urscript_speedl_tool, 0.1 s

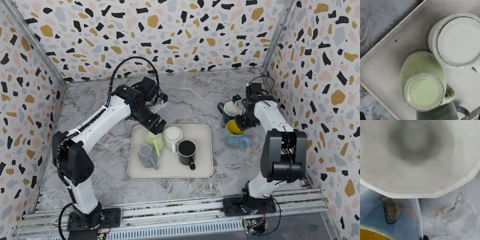R 259 842 511, -2 98 22, 93 -6 37, 6. L -133 769 479, 16 97 18, 77 -1 -64, 95. Camera 943, -2 84 54, 100 2 0

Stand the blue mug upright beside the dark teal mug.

speedl(in_tool([0.000, 0.000, 0.000, 0.00, 0.00, 0.00]), a=5) # right
rq_move(255) # right
speedl(in_tool([-0.002, 0.002, 0.003, -0.03, -0.01, 0.00]), a=5) # left
rq_move(0) # left
